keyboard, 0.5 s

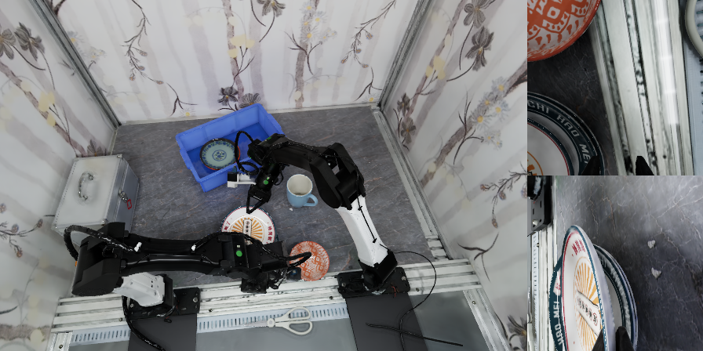R -63 844 434, -47 65 -60, -1 67 74, 6. L -18 831 214, 24 97 6, -9 9 -99, 25. Camera 913, -2 83 56, 100 2 0

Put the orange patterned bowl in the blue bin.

R> a17 r68 w59 k2 e13 j2 x6 L> d59 r7 s9 i9 e10 l7 z13
